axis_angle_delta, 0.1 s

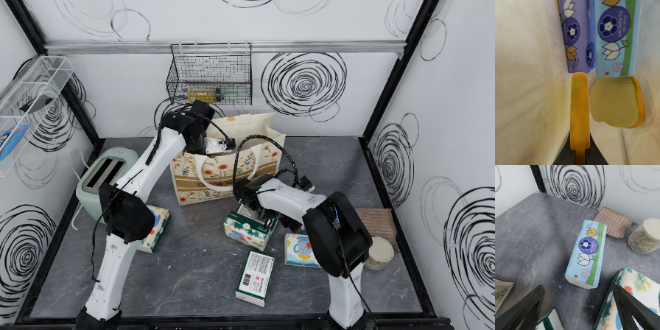R 334 -225 125, 38 -73 -57, -89 -47 0, 84. L 501 84 174, 40 -5 -91, -91 -15 -39, 8. Camera -127 -51 879, 64 -1 -77, -1 -100 1

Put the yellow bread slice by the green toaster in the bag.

right position: 0.0 0.0 0.0; gripper: 8.4
left position: -0.5 1.2 -2.8; rotation: 0.02 0.96 0.26 5.8; gripper: 0.3
